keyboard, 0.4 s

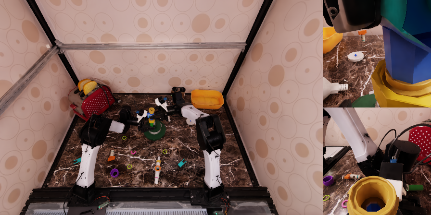R -55 690 521, -97 12 -20, -19 10 98, 31. L -48 786 528, 100 5 -8, -8 0 -100, 67. Camera 878, 1 77 64, 100 -1 0

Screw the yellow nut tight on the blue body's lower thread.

R> d2 f9 s10 k2 e7 l1 x10 L> a1 f6 s3 k1 q7
